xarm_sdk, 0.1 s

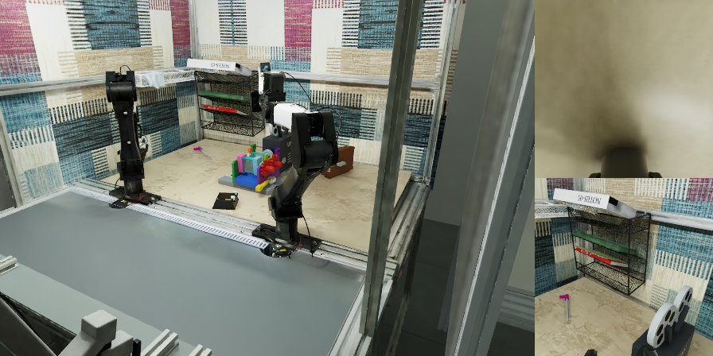R 254 -87 362, 78 62 3, 62 -79 5, 28. L 156 465 24, 0 1 -100, 33 -94 -1, 25. Camera -864 -705 576, 82 44 -37, 47 -88 0
right.set_servo_cartesian([253.8, -87.0, 362.1, 63.4, -86.5, 154.8])
right.set_gripper_position(253)
left.set_servo_cartesian([156.4, 465.4, 24.1, -179.7, -0.1, 19.5])
left.set_gripper_position(230)

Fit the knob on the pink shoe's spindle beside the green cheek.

right.set_servo_cartesian([253.6, -87.1, 362.3, 62.7, -86.5, 155.5])
right.set_gripper_position(251)
left.set_servo_cartesian([156.5, 464.3, 27.4, -179.7, -0.1, 19.5])
left.set_gripper_position(98)
